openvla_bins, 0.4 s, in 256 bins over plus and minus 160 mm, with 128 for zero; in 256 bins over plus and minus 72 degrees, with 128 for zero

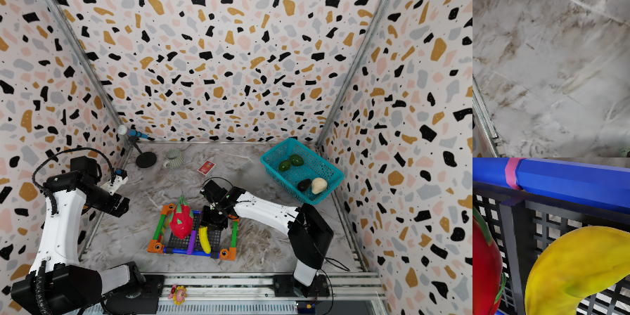R -118 269 779, -50 62 60, 87 37 34, 41. L -445 173 726, -8 44 89, 95 31 -7, 97. Camera 889, 1 -64 -76

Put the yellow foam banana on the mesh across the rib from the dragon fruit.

175 80 135 127 139 141 102 128 128 128 128 128 128 237
